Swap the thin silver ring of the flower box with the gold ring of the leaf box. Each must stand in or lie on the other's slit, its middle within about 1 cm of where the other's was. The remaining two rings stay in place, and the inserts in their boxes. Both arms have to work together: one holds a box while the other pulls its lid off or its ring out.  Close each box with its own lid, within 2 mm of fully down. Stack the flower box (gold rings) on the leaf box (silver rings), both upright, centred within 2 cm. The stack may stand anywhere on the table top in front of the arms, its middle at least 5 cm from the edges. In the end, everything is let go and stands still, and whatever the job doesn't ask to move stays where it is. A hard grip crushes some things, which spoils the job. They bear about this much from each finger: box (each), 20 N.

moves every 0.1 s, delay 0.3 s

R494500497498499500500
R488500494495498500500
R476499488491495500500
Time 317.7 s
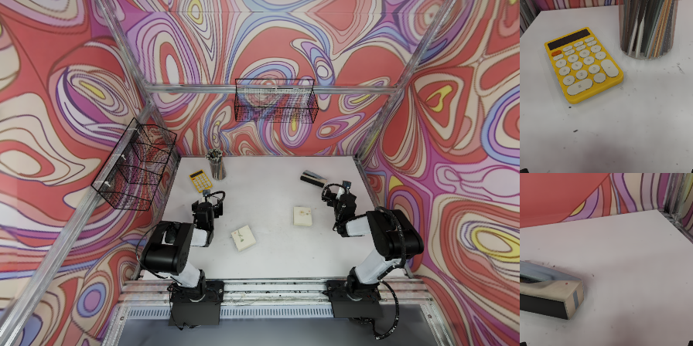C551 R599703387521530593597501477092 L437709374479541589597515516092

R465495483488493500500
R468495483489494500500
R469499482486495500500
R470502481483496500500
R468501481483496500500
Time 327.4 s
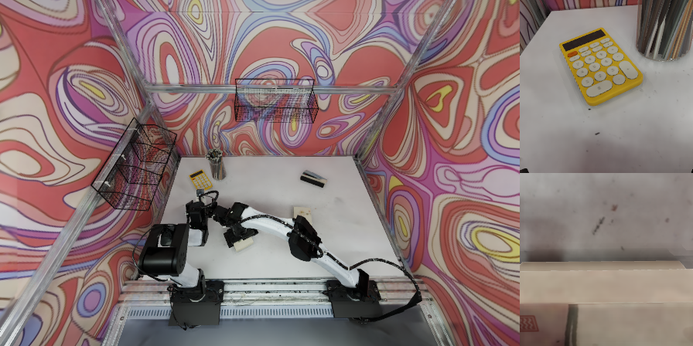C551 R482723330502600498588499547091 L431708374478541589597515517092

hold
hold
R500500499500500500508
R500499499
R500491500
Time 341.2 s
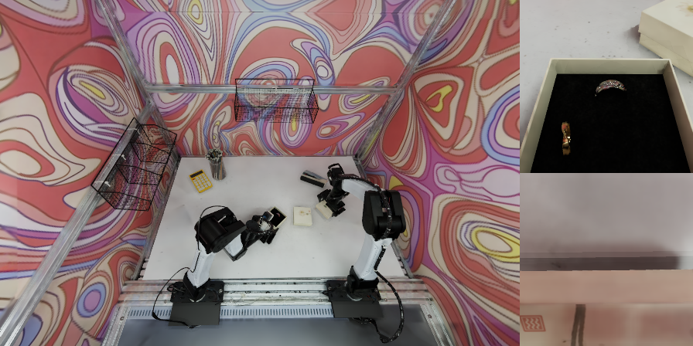C551 R587724370496600502554504416086 L516726353564542565571500430091

R504510490496500497500
R503506493497499498500
R502502497
R502501498
R501501498
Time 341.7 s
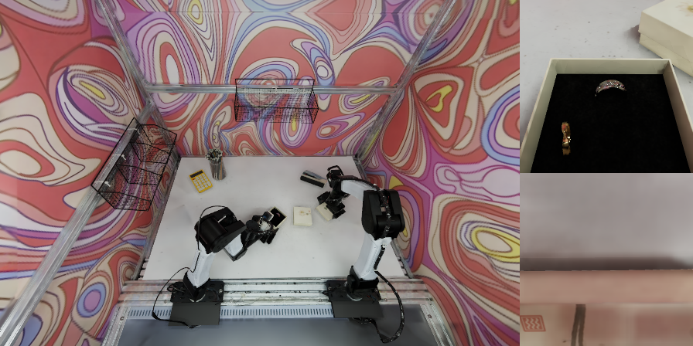C551 R588726368498600499554501416086 L516726353564542565571500430091

R501501498
R501501498
R501501498
hold
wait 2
R500500499499500500514 L499501498
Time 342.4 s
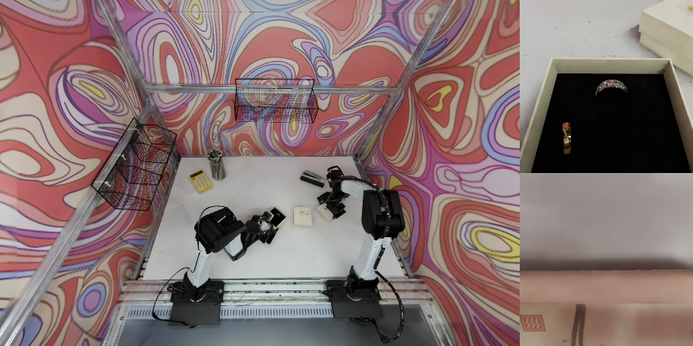C551 R589726368499600499554500416086 L516726353564542565571500430091

R500499499499501500506 L499501497
R499498499 L497500495
R498495502 L497500494
R497490504 L498500495
R497486505 L500500497
R496479506 L501500499500501500495
R496473509503501502500 L501500499500501500495
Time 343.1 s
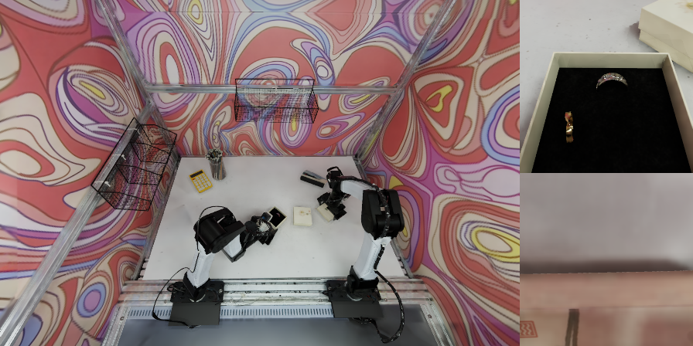C551 R589727367500600497555497416091 L514726352564543564571500430091

R496467510504501502500 L501500499500501500495
R496464509504501502500 L502500499500501500495
R493457508504501502500 L502500499500501500495
R490451508505500502500 L502500498500501500495
R476456505505498503495 L502500498
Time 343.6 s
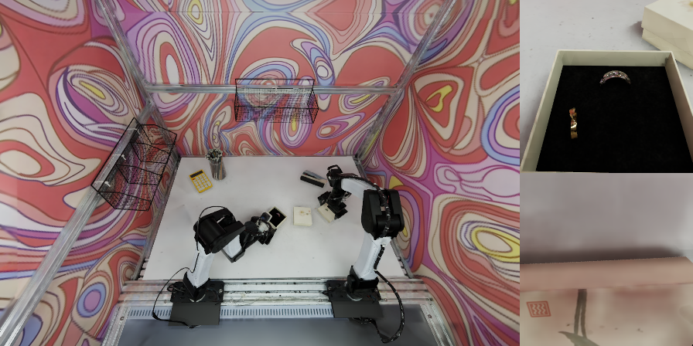C551 R589723366500600494555495416091 L514726352563543565572500430085

R462465501504497504495 L502500499
R460475499503497504495
R456480499502498505495 L501501499500501500507
R455482501502499507495 L501502499
R452484502502500508495 L501503499
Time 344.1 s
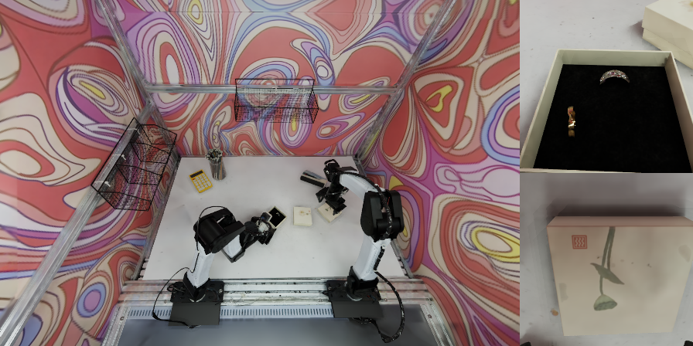C551 R583715367501600493559494420087 L514726352563543565572500431082

R448487500501499508495 L501503499
R447491499500499508495 L501503499
R447492499499499508495 L501503499
R447492498498499508495 L501503499
R447491498498499508495 L501503499
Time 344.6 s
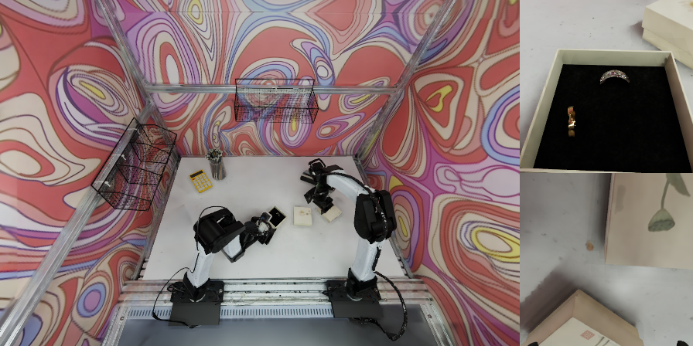C551 R568712365499600493565495425078 L514726352563543565572500431082

R448491497498500508495 L501503499
R447491496498499508495 L501502499
R447492495497499507495 L500503499
R448492495497499507495 L500503500
R448492494497499507495 L500503500
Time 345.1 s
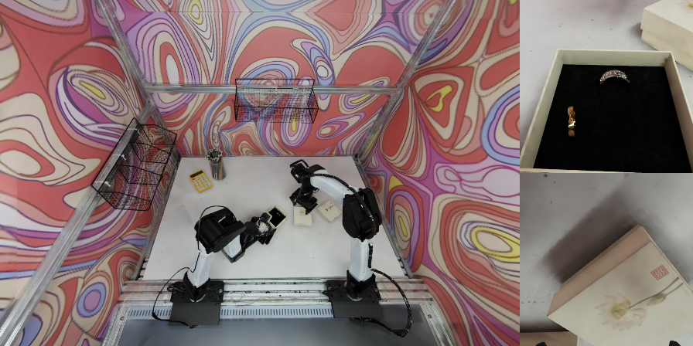C551 R550712363496599490571495430069 L514726352563542565572500430082

R449491493496499507495 L500502499
R451491494496499507495 L500502499
R462491495497501507495 L500502500
R469491493496501506495
R473491493496502506495
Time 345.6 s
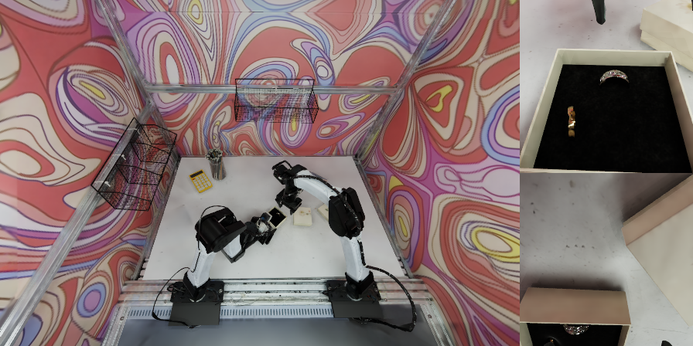C551 R532713362494599487576496436060 L514726352564541565571500430082

R471490496497501506495
R473492495497501506495
R476491494498501505495
R479491495498502505495
R480491496498502505495
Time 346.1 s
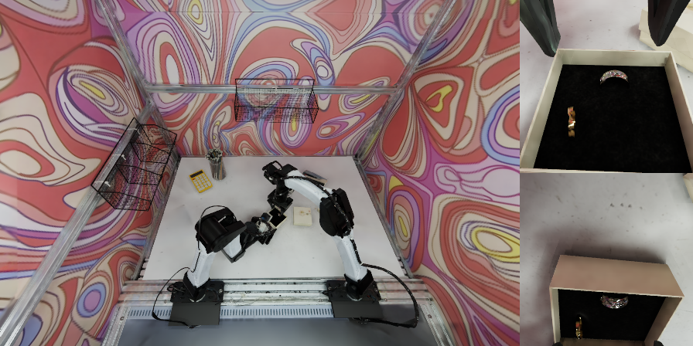C551 R522713361492599485578497438051 L514726352564541565571500430082

R480491497498502505495
R481492496498502505495
R482492495498501505495
R484492496498502505500
R487491497498502505500
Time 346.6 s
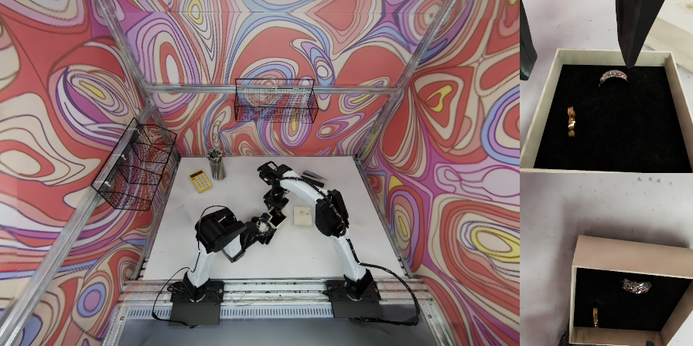C551 R518713361492598484579497439042 L514726352564541565571500430082

R488491498498502505500
R489491498498502504500
R489492498499502505500
R490492498499502505500
R492493497499502504500
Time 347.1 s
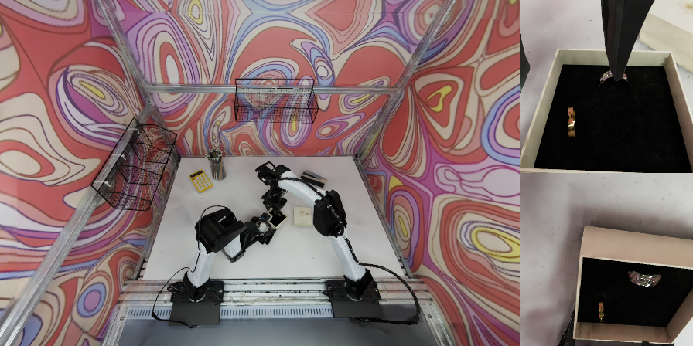C551 R516713360492598483580496440039 L514726352564541565571500430082

R493493499500502503500
R495494500
R497495501
R499496501
R500497502
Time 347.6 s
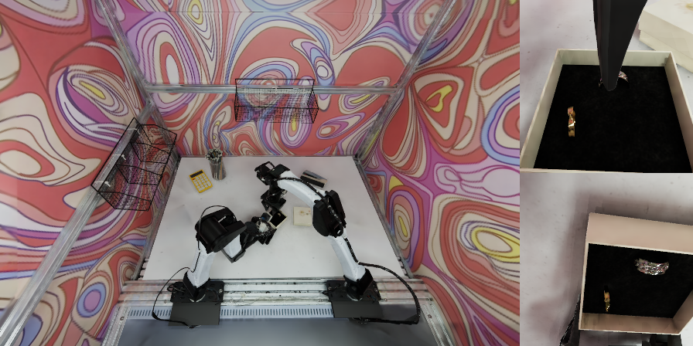C551 R514712359489598481579497439039 L514726352564541565571500430082

R500497502
R500497502
R500497502
R500497502
R500497501
R500497501
R500497501
R500497500
R500497500
R500497500
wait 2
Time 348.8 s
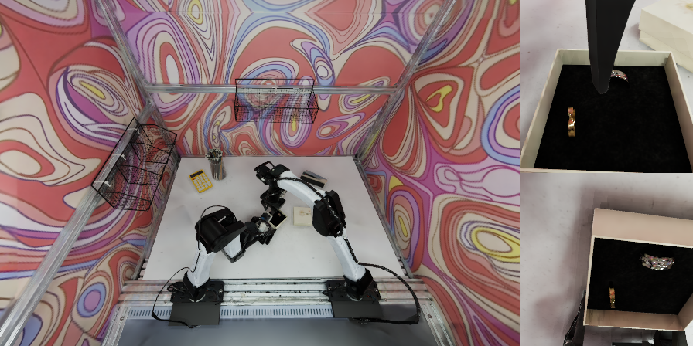C551 R513712360488598482578498438039 L514726352564541565571500430082

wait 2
R503508499499501500495
R505514498499502500495
R506515498499502500491
R504516499500501500491
R500514502501501500491
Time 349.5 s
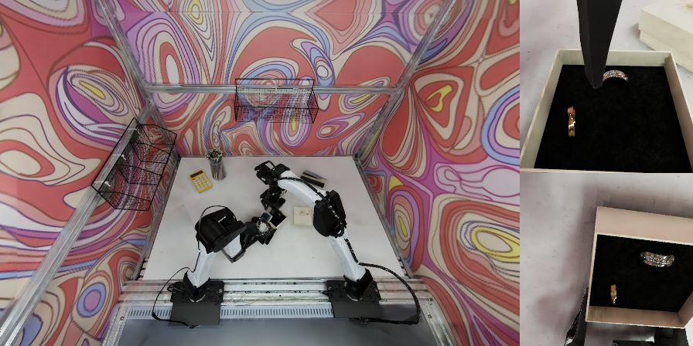C551 R513711359487598482578499438035 L514726352564541565571500430082

R500514502501501500491
R501514502500501500491
R502512501499501500492
R502512500499501500495
R502513500
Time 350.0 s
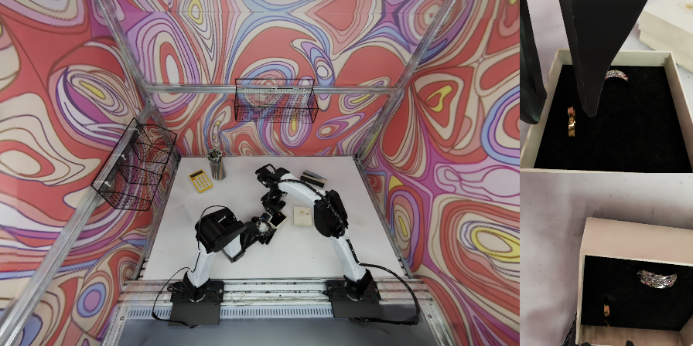C551 R514716359487598483578499438019 L514726352564541565571500430082

R502516499
R502514499
R502512499
R503510499
R503509499
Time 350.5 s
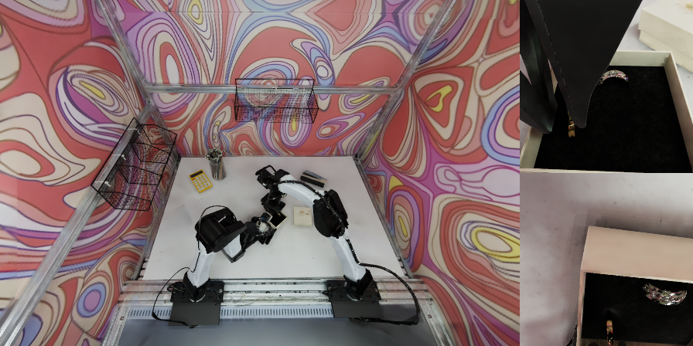C551 R514718359487598483578500438013 L514726352564541565571500430082

R503509498
R503509498
R503509498
R502507498
R502506499
